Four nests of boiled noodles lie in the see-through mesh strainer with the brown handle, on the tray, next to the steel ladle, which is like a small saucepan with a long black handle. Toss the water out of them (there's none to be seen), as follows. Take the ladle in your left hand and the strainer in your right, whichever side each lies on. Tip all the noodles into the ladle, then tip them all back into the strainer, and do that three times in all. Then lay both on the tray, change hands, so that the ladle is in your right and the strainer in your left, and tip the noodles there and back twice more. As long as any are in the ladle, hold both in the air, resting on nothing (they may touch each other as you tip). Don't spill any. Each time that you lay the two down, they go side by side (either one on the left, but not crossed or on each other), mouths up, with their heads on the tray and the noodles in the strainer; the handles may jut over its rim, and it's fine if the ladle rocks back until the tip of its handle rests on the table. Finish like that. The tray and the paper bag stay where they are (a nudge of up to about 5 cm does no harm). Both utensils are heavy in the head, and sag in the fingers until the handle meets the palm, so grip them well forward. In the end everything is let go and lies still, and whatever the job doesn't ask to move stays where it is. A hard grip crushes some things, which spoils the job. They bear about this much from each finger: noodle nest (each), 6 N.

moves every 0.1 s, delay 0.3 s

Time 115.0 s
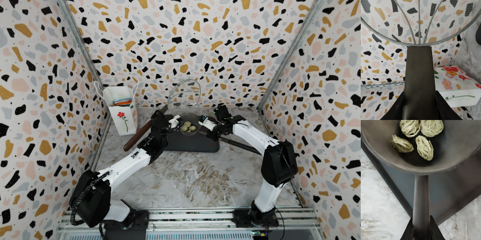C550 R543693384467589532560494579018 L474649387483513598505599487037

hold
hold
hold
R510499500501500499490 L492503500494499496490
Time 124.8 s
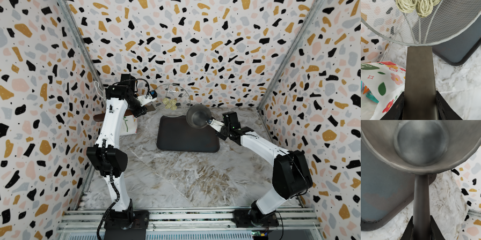C550 R557688394486572568552446567018 L454655397518587547555530422037

R481528471469499510490 L514487523520503509490
R486527474471498510490 L513486515522503511490
R489523478476496508490 L509478502525502513490
R488515483482495509490 L506465495530501514490
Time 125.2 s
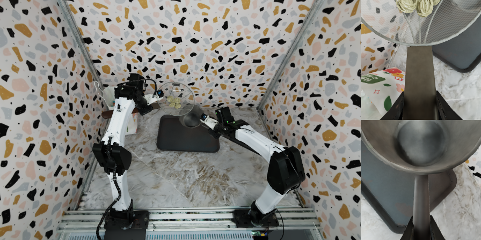C550 R547686391476579556559466573018 L459656402515585550551537422037

R487509488489494508490 L505456492534500514490
R489508491492494506490 L504453492535500515490
R491510492493494504490 L505455493535499515490
R493511493493495503490 L505457494536498514490
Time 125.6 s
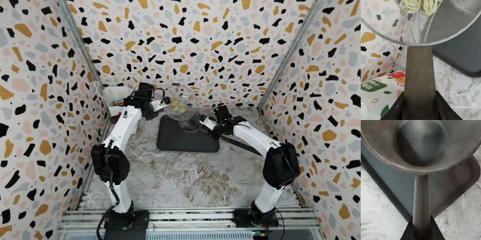C550 R545691386474588540563484576018 L464662402509580559543551425037

R494512492493495502490 L505457493536497514490
R495512492493495502490 L504456492535496512490
R497512492494496501490 L500454497531495508490
R499509493495497500490 L498452499530495506490
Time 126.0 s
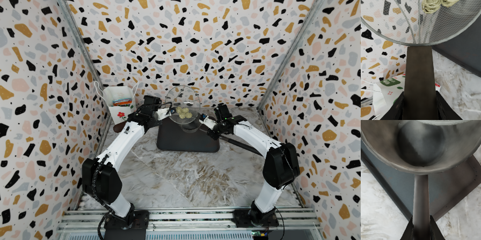C550 R544690386469587539563488577018 L469660395501563577527574439037

R500506494497497499490 L498451499529495504490
R500504496498498499490 L499452497528495502490
R501503497 L500452496526496501490
R500501498 L498454498523495499490
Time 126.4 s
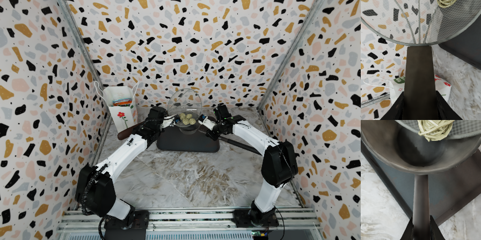C550 R542692385466588534561493579018 L472661391495550587514586452037

L496457498523495500490
L495461496523495501490
L496466493524496503490
R500499502 L496467494521496502490
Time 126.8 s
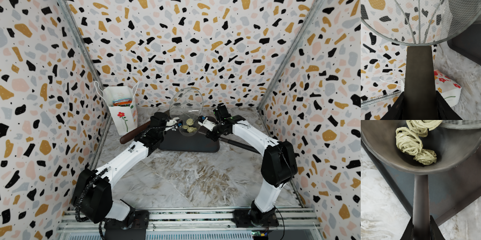C550 R542693383466589532560494580018 L475658389494537593508593464037

R500499502 L495465496518496500490
R500499502 L493461499516495497490
R500499502 L492462499514495495490
R500499502 L492467498511495495490
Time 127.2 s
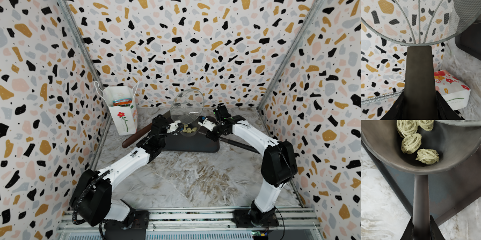C550 R543693383466589531560494580018 L476659388493526596501597474037

R501499502 L492472497509496495490
R501499502 L493475497508496496490
L496481498506498497490
L499490500503499498490
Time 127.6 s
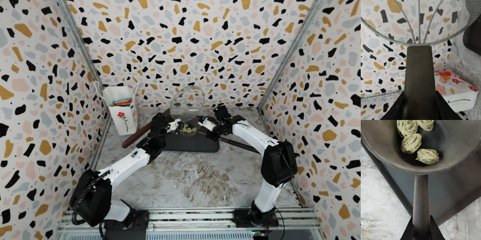C550 R543693383466589531560494580018 L475654388491520598502598480037

L501498501
L502502501
L502502501
L502502501
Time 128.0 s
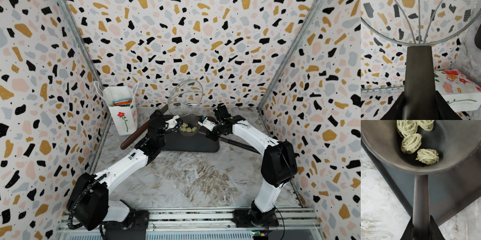C550 R542693384466589532560494580018 L474648387489513599506599487037

L501502501
L501502501
L501502501
L501502501
L501502501
L501502501
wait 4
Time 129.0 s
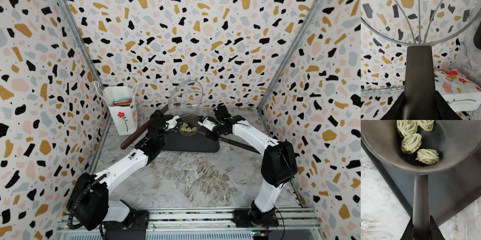C550 R542693384466588532560494580018 L474649387489514598505599487037

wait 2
R510500499501500499490 L492502501494499496490
R521499499 L484504502489498492490
R535498498502500498490 L473506502484498489490
R543494495503499498490 L464510501482497487490
R532490494504497499490 L471513497485498490490
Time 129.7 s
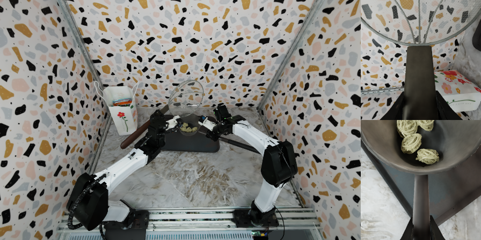C550 R543693384467589532560493580018 L474649388490516598507599484037

R529484494505495499490 L474516492483500489490
R529483495505493499490 L475517490482501488490
R530479496506492498490 L475520488481500485490
R531476498506493497490 L474524486480499484490
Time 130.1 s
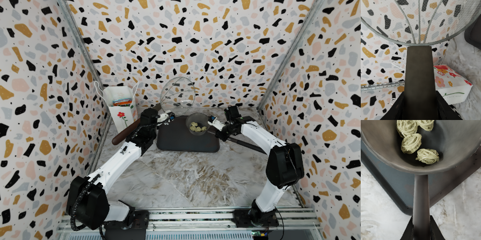C550 R558694386471589535564490576018 L463650390488532594518594471037

R526469501506493495490 L483534482479499484490
R518461505508493495490 L489541479478500484490
R508464504507493496490 L496533482483501488490
R501459507509494495490 L502537483483501488490
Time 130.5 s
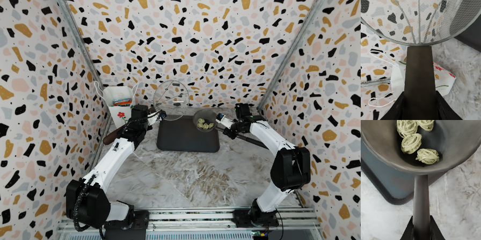C550 R569689388474588541562483576018 L454656389491549587531584456037

R498457507510494493490 L507543483481500487490
R498465504508495494490 L506537487484500490490
R493463507510496493490 L511543485482499490490
R487462508511496492490 L517544483481499489490
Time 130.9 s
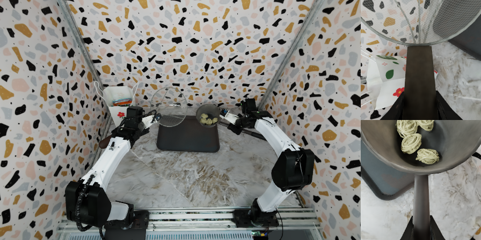C550 R573680391476585546558474577018 L452664385498562578542572444037

R487466507510496493490 L516538484483499491490
R483468511514496491490 L525535483481499490490
R482473515517497489490 L534530481479500489490
R477478517521497486490 L543521482479500488490
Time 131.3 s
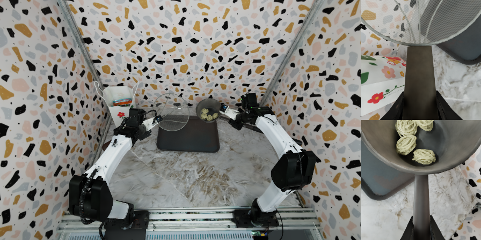C550 R573672394481583552555465576018 L455672383503571570549560437037

R473479520525497486490 L546515482480499487490
R480482517522498489490 L533512482483498491490
R483481517523500489490 L528511482483498491490
R482479519526500488490 L528508483482499491490
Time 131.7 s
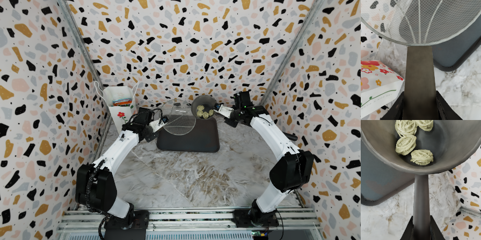C550 R565667398486578562545450574018 L466679381511581557556542429037

R483478518530501486490 L524507485482500490490
R486477515532501486490 L519507485482501489490
R493477510533502486490 L510507484483501491490
R498474507535504487490 L505509483485501494490
